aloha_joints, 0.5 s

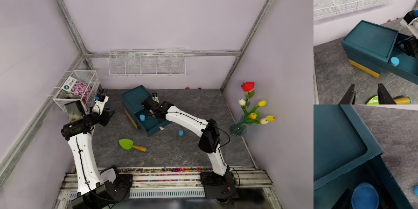R joints 53 123 117 -54 32 39, 384 60 187, 66 3 -75, 7 -100 3, 36. L joints 26 59 73 -57 45 34, 281 306 331, 75 -42 -51, -48 -88 1, 34. Camera -126 70 891, 62 -2 -78, -2 -100 1
[0.454, 1.036, 1.269, -1.000, 0.782, 0.599, 0.38, 0.932, 2.154, 2.045, -0.946, 0.551, 0.672, 0.41]

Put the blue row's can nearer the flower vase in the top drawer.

[0.454, 1.036, 1.269, -1.000, 0.782, 0.599, 0.38, 0.939, 2.139, 2.051, -0.962, 0.551, 0.684, 0.54]
